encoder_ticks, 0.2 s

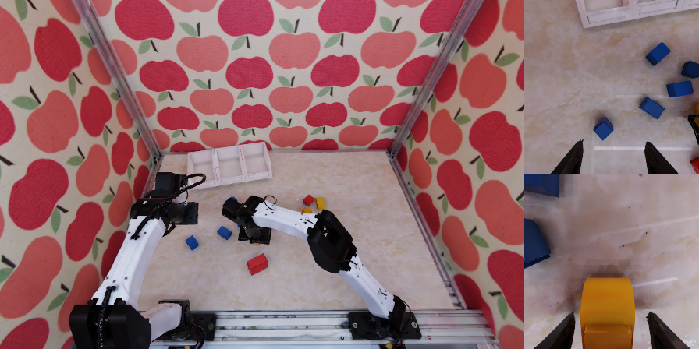R joints 57 139 117 -67 9 67, 281 80 23, 14 -7 -99, -18 -98 4, 67. L joints -1 69 62 -54 0 -1, 294 301 186, 49 -1 -87, -1 -100 0, 56. Camera -126 43 883, 64 2 -77, 0 -100 -2
2695,3624,3383,1283,2150,2812,67,2040,2830,2754,1433,2044,2037,56

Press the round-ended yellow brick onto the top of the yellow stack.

2688,3608,3379,1293,2147,2812,68,2040,2830,2754,1433,2044,2037,56
